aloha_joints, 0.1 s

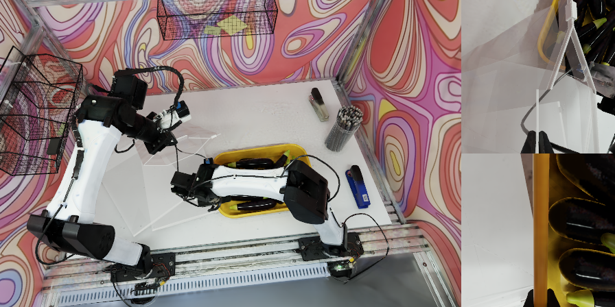R joints 69 119 95 -65 17 65, 191 50 64, 27 -9 -96, 4 -99 11, 10. L joints -17 89 102 -83 21 46, 291 156 272, 20 -44 -88, -91 -40 -1, 1. Camera -114 14 865, 50 -3 -86, -10 -99 -3
[-0.294, 1.549, 1.775, -1.441, 0.371, 0.809, 0.01, 1.198, 2.079, 1.657, -1.134, 0.297, 1.138, 0.11]

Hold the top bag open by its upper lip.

[-0.312, 1.571, 1.840, -1.488, 0.363, 0.780, 0.00, 1.218, 2.058, 1.640, -1.151, 0.270, 1.185, 0.00]
